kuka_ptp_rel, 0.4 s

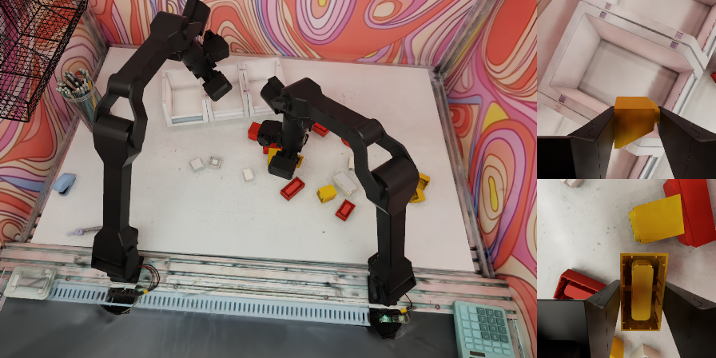R joints 38 117 95 -68 0 -36, 306 -68 62, -1 -1 -100, 96 -28 0, 27. L joints -14 129 124 -64 8 36, 501 159 127, 32 -22 -92, -76 -64 -11, 28. Camera -159 -29 811, 47 2 -88, 8 -100 2

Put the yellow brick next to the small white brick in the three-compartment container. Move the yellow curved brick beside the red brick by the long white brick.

R: PTP_REL {A1 16.47, A2 -5.87, A3 -11.45, A4 5.25, A5 -0.22, A6 -1.65}
R: GRIP(0.0)
L: PTP_REL {A1 9.70, A2 0.35, A3 -6.48, A4 13.43, A5 5.10, A6 24.66}
L: GRIP(0.0)
